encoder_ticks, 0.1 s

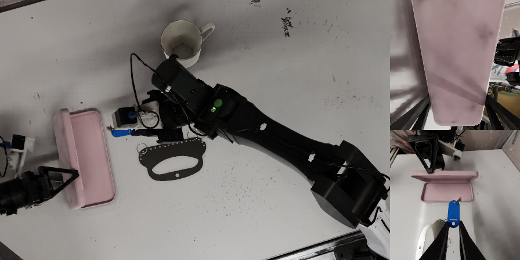R joints 38 128 101 -25 -33 -35, 383 117 115, 6 76 -65, 100 -9 -1, 20. L joints 24 128 80 -77 59 42, 331 288 65, 5 -90 -44, -2 -44 90, 90. Camera 189 55 1197, 14 -4 -99, -29 -96 0
2482,3504,3202,1766,1670,1653,20,2318,3503,2962,1174,2714,2531,90

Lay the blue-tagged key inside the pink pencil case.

2496,3582,3321,1733,1682,1665,17,2318,3503,2962,1174,2714,2531,79
